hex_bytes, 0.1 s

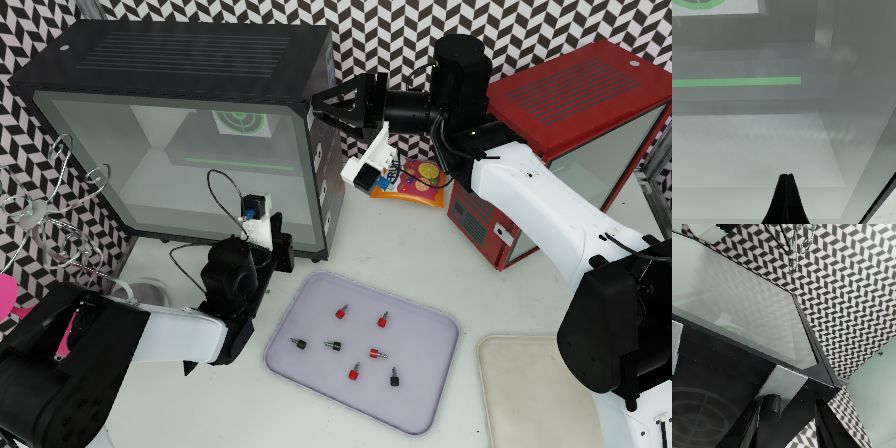R -45 356 493, -98 -2 18, -8 -87 -49, 39. L -147 574 476, 21 12 97, 98 0 -21, 0. Camera 725, -6 78 62, 100 8 0

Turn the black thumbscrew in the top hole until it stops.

80C80980D80080080096A800800800800800800FFF
